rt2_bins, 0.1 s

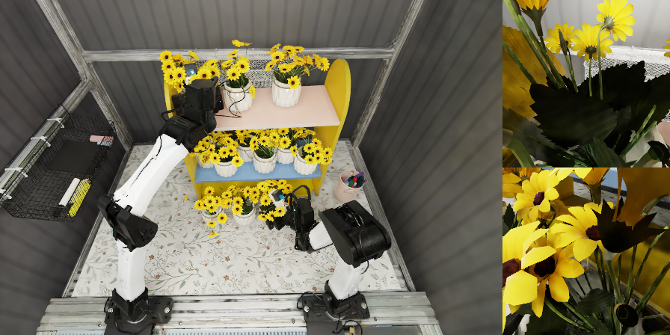R 340 -126 62, 69 60 -39, 66 -75 0, 92. L 528 114 449, 95 29 -15, 29 -96 0, 91. Camera -123 -58 879, 63 0 -78, -1 -100 -2

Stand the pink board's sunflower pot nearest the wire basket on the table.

0 128 128 128 127 129 128 0 128 128 128 127 128 128 55
